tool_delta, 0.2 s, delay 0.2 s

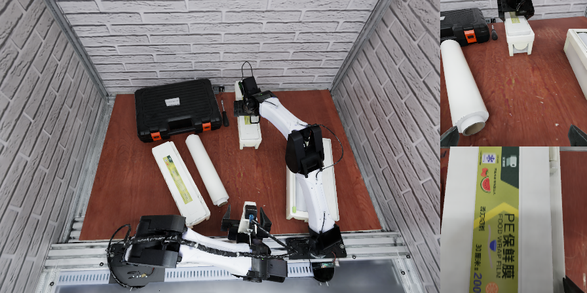R 132 805 675, -2 83 55, 100 -1 5, 88. L 90 738 202, 7 34 94, 100 2 -8, 97. Camera 878, 1 86 51, 100 -1 0

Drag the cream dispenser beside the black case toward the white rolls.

R482501470498500503459 L500500500500500500501
